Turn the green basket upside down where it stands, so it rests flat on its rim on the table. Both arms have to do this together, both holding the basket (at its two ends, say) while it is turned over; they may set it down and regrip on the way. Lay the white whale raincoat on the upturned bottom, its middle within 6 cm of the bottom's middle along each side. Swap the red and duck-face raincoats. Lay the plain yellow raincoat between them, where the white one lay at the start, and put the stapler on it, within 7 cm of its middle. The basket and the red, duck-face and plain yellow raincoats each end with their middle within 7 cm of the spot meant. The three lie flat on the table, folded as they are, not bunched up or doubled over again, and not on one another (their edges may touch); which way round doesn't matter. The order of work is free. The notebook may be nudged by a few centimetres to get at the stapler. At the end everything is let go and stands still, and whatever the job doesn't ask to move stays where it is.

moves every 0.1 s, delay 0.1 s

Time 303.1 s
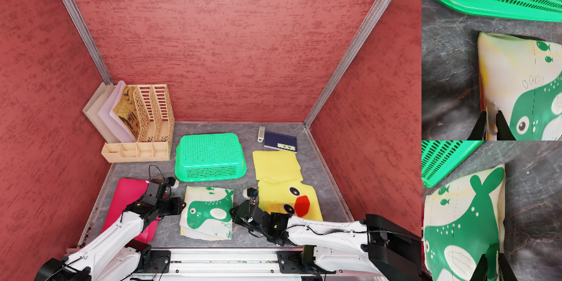C551 R527692310454575547581557489009 L475692317551579534586449490009

R501502499 L498504499
R501502499 L498504499
R501502499 L498504499
R501502499 L498504499
R501502499 L498504499
R501502499 L498504499
R501502500 L498504499
R501502500 L498504499
R498498500 L500500499
R496494500 L502496498
R490483501 L508485497
R484473502 L514475496
R478460503 L519462496
R472450504501499503492 L521455496
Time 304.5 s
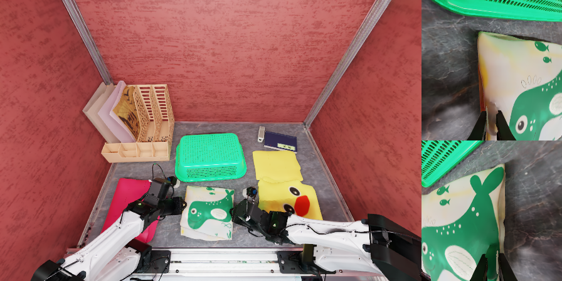C551 R526690310458578546584553488009 L476689317548581534587453490009

R473437505501499506492 L518445497499499498492
R479430505501499505492 L510440498498498499492
R492424504 L501431501498496501492
R501418504 L497425503499496502492
R506420508499499501492 L495428507499497502492
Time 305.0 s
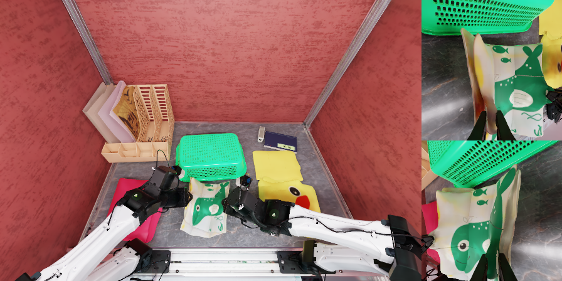C551 R516668313454575547582557490009 L484666317552579533585449489009

R510427511 L495434512499497503492
R512450524498496499492 L494456524498496503492
R511467536498494499492 L493473535498495504492
R508486550498492499492 L494488547498495503492
R504492557499491500492 L497493554499496502492
